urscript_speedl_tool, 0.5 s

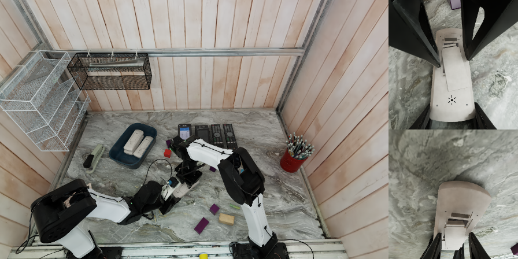R -42 855 406, -13 98 -17, 79 0 -61, 34. L -92 878 365, 60 63 49, 63 0 -78, 49. Camera 891, -1 77 64, 100 1 0

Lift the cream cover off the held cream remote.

speedl(in_tool([0.001, 0.000, 0.000, 0.01, 0.01, 0.00]), a=5) # right
rq_move(189) # right
speedl(in_tool([0.000, 0.000, 0.000, 0.00, 0.00, 0.00]), a=5) # left
rq_move(140) # left
